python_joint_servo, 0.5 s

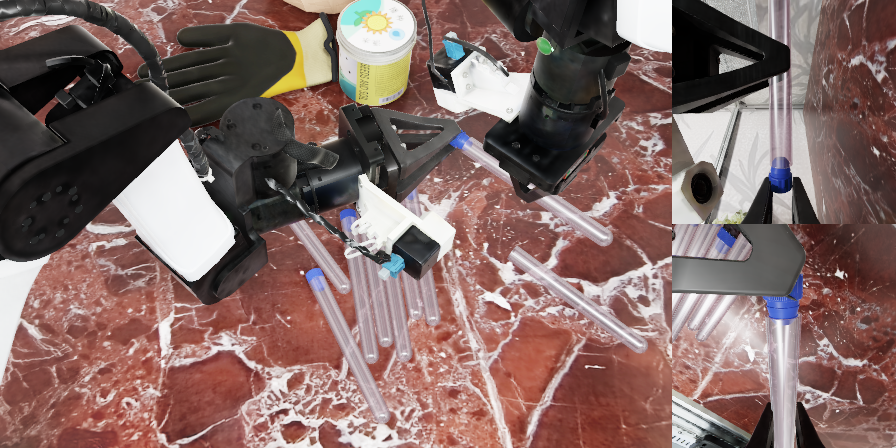R joints 29 97 75 -69 0 -19, 264 -162 121, 0 -1 -100, 74 -67 0, 14. L joints -43 125 45 79 24 91, 318 -88 114, 39 -92 -1, -1 1 -100, 14. Camera -121 11 708, 51 -1 -86, 0 -100 0
right.servo_j([0.513, 1.695, 1.315, -1.202, 0.003, -0.337])
right.gripper.move(0.014)
left.servo_j([-0.750, 2.190, 0.786, 1.386, 0.415, 1.581])
left.gripper.move(0.014)

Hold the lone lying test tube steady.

right.servo_j([0.512, 1.693, 1.315, -1.199, 0.003, -0.338])
right.gripper.move(0.000)
left.servo_j([-0.789, 2.192, 0.791, 1.379, 0.379, 1.579])
left.gripper.move(0.000)
